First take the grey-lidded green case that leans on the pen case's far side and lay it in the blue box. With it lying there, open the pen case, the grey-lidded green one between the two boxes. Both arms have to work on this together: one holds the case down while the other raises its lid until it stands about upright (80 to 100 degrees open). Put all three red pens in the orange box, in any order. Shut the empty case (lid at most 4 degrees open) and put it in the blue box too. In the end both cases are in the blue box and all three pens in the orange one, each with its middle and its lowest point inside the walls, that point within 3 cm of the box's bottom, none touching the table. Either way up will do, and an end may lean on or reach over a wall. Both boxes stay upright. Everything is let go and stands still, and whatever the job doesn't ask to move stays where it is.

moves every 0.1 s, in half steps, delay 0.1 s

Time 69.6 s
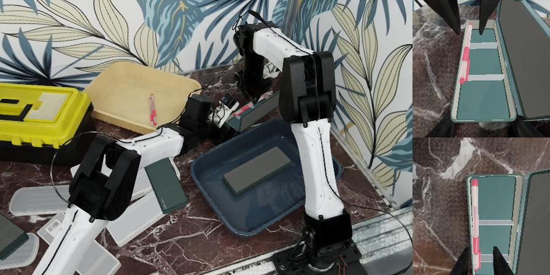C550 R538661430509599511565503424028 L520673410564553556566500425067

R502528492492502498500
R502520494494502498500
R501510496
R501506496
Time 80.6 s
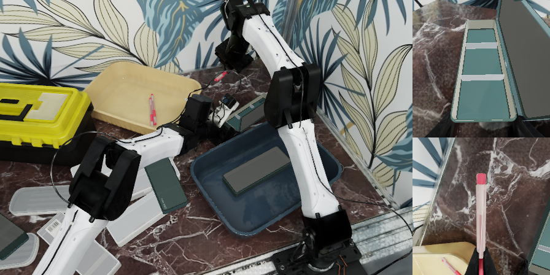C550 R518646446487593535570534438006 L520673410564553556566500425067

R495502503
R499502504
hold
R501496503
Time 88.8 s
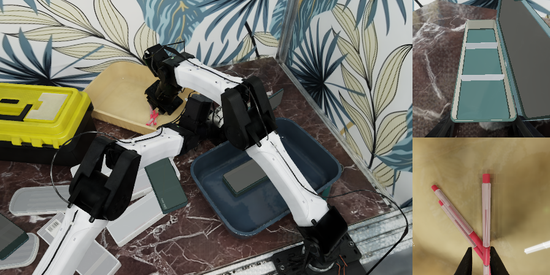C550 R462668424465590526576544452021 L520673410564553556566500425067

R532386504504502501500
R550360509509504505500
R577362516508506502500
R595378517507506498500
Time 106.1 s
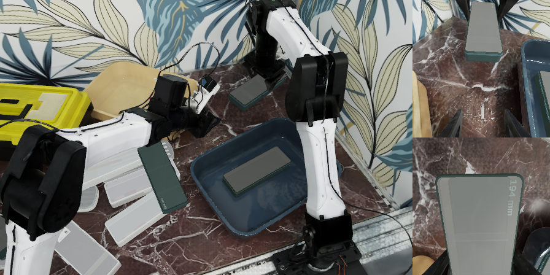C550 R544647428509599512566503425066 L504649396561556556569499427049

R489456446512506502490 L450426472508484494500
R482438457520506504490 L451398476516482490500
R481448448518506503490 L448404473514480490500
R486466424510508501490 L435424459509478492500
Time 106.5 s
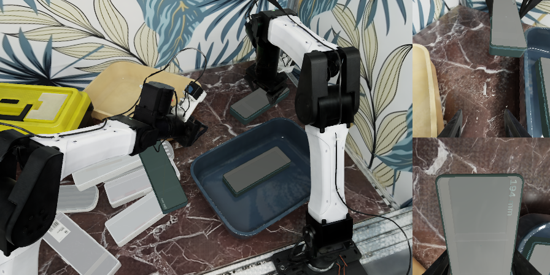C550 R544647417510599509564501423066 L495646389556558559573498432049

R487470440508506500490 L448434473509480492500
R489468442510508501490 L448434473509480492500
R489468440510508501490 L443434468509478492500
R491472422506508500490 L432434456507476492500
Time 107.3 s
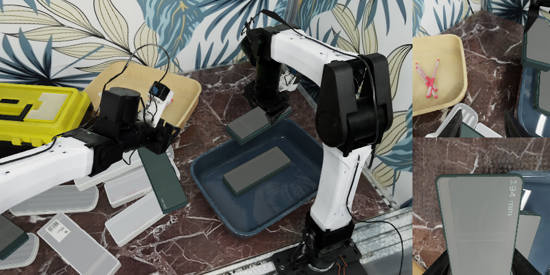C550 R541646396510599507560500420066 L477636377546556569584498446049

R494476433504508499490 L443454461502480494500
R495478436506508500490 L443454461504480495500
R497484430504510499490 L440458456501480496500
R496490411501510498490 L427464446499476497500
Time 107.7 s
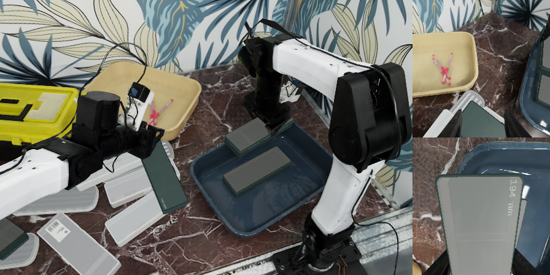C550 R540645385510599507558500418066 L468631371540556573588497453049

R498486432503508499490 L442464457499480496500
R500512446503508499490 L464472474501486496500
R504542455501508498490 L485486489499492497500
R502560454 L492498491
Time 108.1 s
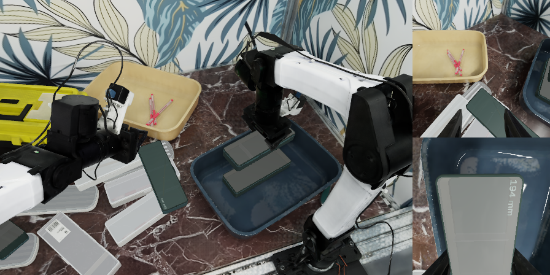C550 R539647374511599505555498417066 L460626365534555576592497460049

R497560476506504502490 L494496494
R493550496511502504490 L495492494
R493542508513502504490 L495490496
R491534510511502504490 L497490497
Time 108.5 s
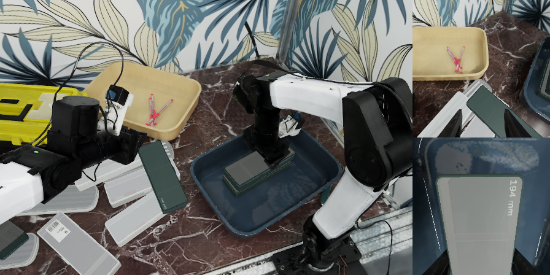C550 R540659369512599502554495416066 L460627365534557575592497461049

R493522508510500503490 L497488497
R494520505506500502490 L499490497
R497526497 L499494497
R499532496
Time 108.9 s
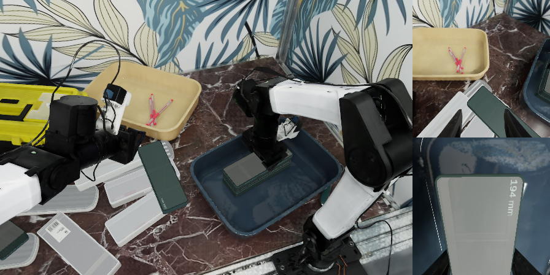C550 R540661370511599505553499415066 L459626364533556576593496463049

R498538493
R497542495
R497548495
R497554495
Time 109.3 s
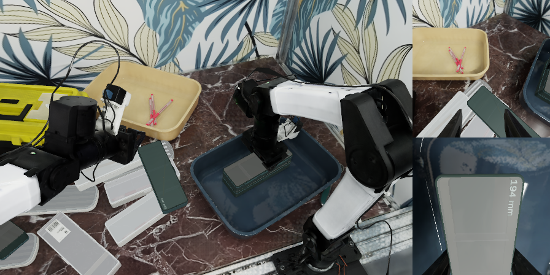C550 R540662370511599506553499415066 L459626364533556576593496463049

R497556495
R497552497
R496550499
R496550499
R496550499
R496550499
R496550499
R496550499
R496550499
R498522499
R500496500
R501492496
R501484496
R515484473
R531484449
R545486424
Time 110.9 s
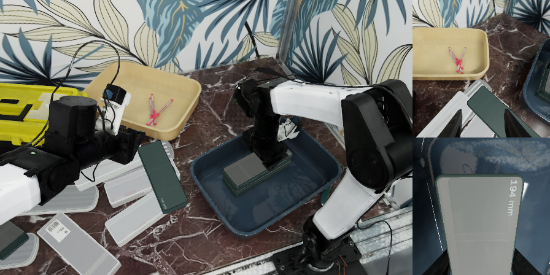C550 R540661369511599506553500415066 L459626364533556576593496463049

R552486414
R538488439
R534498446
R530506451
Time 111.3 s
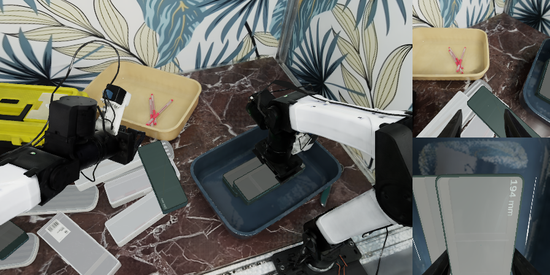C550 R546660359510599507553501415066 L459626364533556576593496463049

R529508453
R520512469
R509516484
R505522489
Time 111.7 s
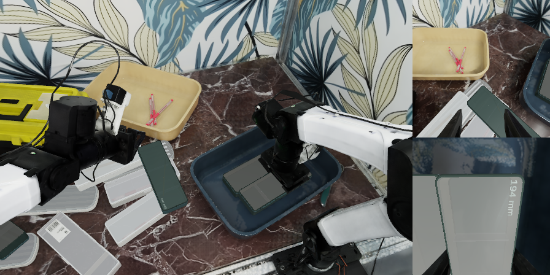C550 R550662354511599506553500415066 L459626364533556576593496463049

R504514495
R503514497
R503514499
R503518497
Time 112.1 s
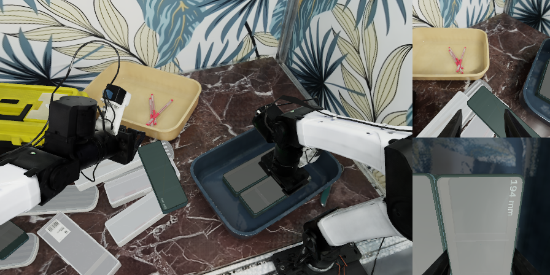C550 R550665354511599506553500415066 L459626364533556576593496463049

R504520495
R503518497
R503512497
R501506496
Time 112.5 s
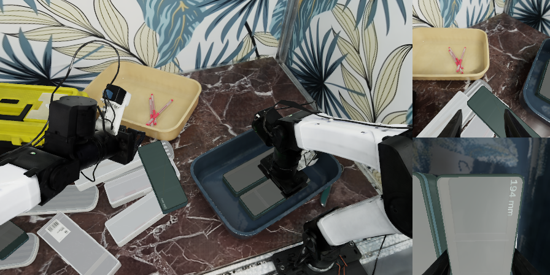C550 R550668353511599506553499415066 L459626364533556576593496463049

R503502497
R504500495
R504500493
R504500493
R504500493
R504500495
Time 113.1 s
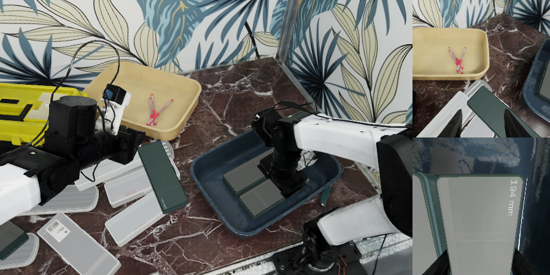C550 R550668354510599507554500416066 L459626364533556576593496463049

R504500495
R504500495
R503500497
R501500496
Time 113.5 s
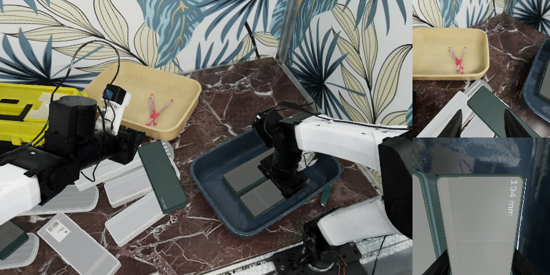C550 R550668353510599507554500416066 L459626364533556576593496463049

hold
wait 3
R501500498498500499514
R500500500500500500510
R499500502500500500507
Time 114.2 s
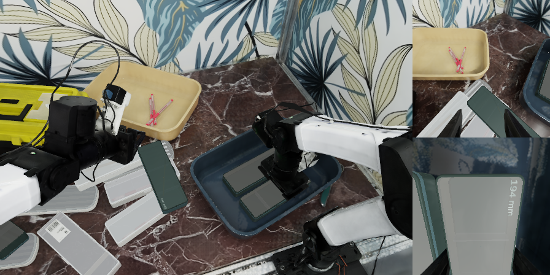C550 R550668353511599506554499416073 L459626364533556576593496463049

hold
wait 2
R499472504
R499442504
R498408506
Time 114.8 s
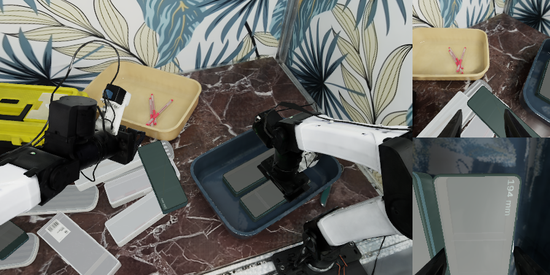C550 R551667352511599505554498416076 L459626364533556576593496463049

R496388505
R501380496
R506382487
R510380482
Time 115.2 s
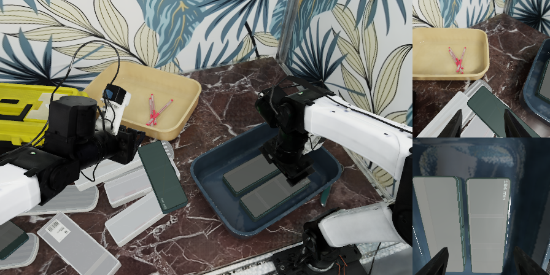C550 R549651355509599509554502416076 L459626364533556576593496463049

R510380480497500497500
R512418481
R512456481
R512486483495502496500
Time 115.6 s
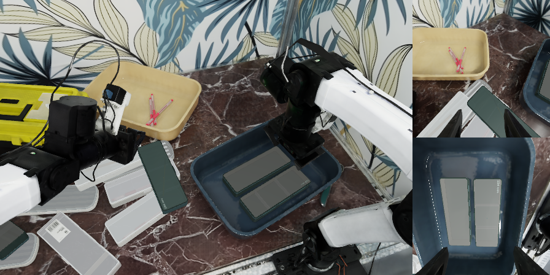C550 R549635355509599509554503416076 L459626364533556576593496463049

R507492490
R503492499
R500492500
R499492502
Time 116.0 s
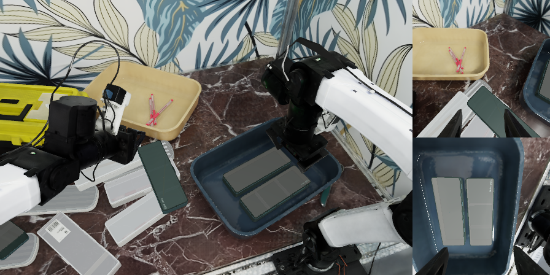C550 R550634353511599506554499416076 L459626364533556576593496463049

R501492503
R501492504
R501494504
R499498502
